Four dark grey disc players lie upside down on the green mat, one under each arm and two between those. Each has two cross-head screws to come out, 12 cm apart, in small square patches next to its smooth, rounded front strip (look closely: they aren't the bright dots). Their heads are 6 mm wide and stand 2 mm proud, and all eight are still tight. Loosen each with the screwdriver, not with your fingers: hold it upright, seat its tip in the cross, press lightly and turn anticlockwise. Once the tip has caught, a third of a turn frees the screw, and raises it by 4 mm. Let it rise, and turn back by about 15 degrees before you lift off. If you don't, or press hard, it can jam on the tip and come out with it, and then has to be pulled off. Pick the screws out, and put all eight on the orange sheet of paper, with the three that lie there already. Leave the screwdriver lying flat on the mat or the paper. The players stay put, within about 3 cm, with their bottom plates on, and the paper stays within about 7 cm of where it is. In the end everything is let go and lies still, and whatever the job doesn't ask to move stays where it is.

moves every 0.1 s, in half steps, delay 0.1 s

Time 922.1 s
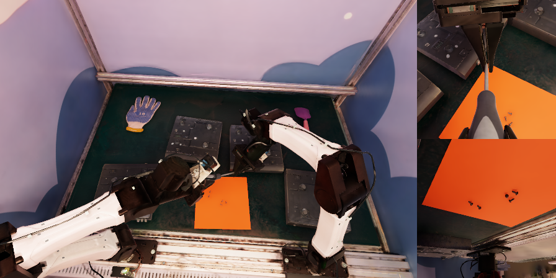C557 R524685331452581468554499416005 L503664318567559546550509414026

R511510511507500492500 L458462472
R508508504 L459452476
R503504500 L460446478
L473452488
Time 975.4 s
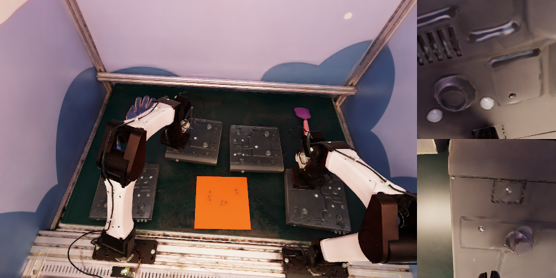C557 R581698324498600500600502496004 L471705368497600499592502462004

R421486475503492498496 L498512494
R421486475502492499496 L498512494
R419486474502492499496 L498512494
R421486475503492500496 L498512494
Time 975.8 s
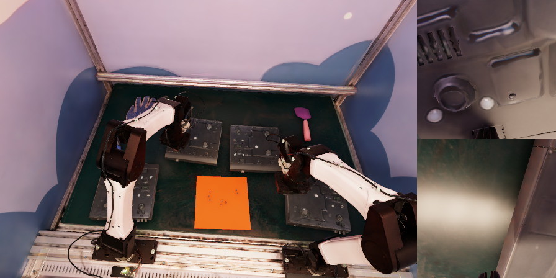C557 R567698320499600500600501505004 L471705368497600499592502462004

R420486478504492499496 L498512494
R418486482504492499496 L498512494
R415486485504492499496 L498512494
R414484490506492501496 L498512494
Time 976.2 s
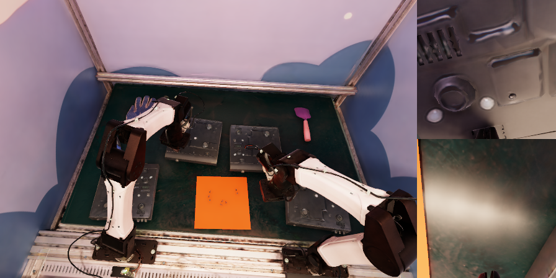C557 R554698314499600499599501514004 L471705368497600499592502462004

R413484491506490501496 L498512494
R410484491507490502496 L498512494
R410484491507490502496 L498512494
R418490492505488504496 L498512494
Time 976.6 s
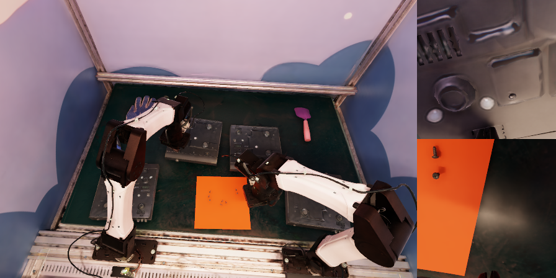C557 R541698310500600499597500522004 L471705368497600499592502462004

R428494495505486504496 L498512494
R444506500505482504496 L498512494
R454514503505478504496 L498512494
R468536507506476505496 L498512494
